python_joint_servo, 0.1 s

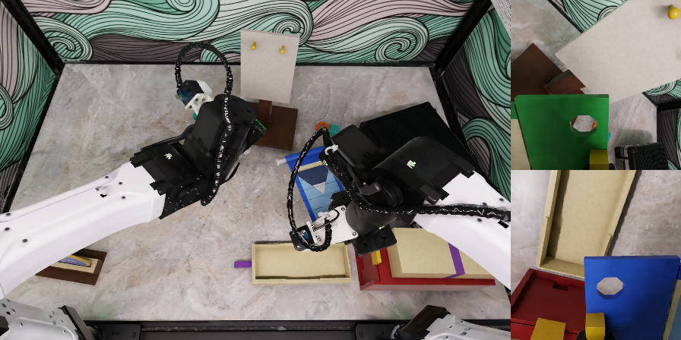R joints 36 77 66 -78 -1 -72, 177 -174 157, 2 2 -100, 95 31 2, 9. L joints -46 94 69 -6 -26 -70, 380 6 223, 84 -26 -47, 20 -66 72, 9. Camera 11 -5 708, 47 -1 -88, 0 -100 1
right.servo_j([0.629, 1.349, 1.158, -1.353, -0.016, -1.250])
right.gripper.move(0.009)
left.servo_j([-0.806, 1.643, 1.196, -0.099, -0.447, -1.215])
left.gripper.move(0.009)

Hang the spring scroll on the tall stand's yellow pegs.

right.gripper.move(0.000)
left.servo_j([-0.799, 1.688, 1.249, 0.098, -0.511, -1.397])
left.gripper.move(0.000)
